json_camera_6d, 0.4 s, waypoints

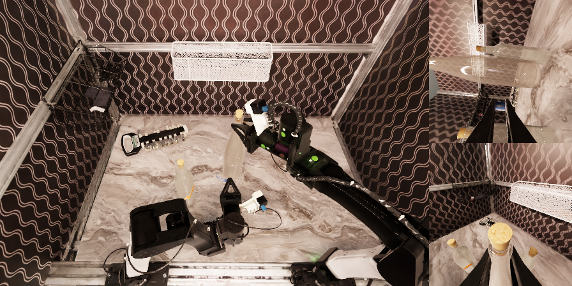R 71 -57 697, -71 -44 55, 70 -56 45, 27. L 54 140 801, -1 -79 61, 12 60 79, 18. Camera 892, 0 -62 -79
{"right": {"position": [0.071, -0.057, 0.697], "rotation": [-0.112, -0.700, -0.705, 0.695, -0.562, 0.448], "gripper": 0.027}, "left": {"position": [0.054, 0.140, 0.801], "rotation": [0.993, -0.080, -0.087, 0.118, 0.605, 0.788], "gripper": 0.018}}

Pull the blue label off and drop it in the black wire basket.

{"right": {"position": [0.173, -0.071, 0.737], "rotation": [-0.107, -0.706, -0.700, 0.700, -0.554, 0.451], "gripper": 0.000}, "left": {"position": [-0.014, 0.058, 0.753], "rotation": [0.966, -0.206, -0.160, 0.253, 0.597, 0.762], "gripper": 0.003}}
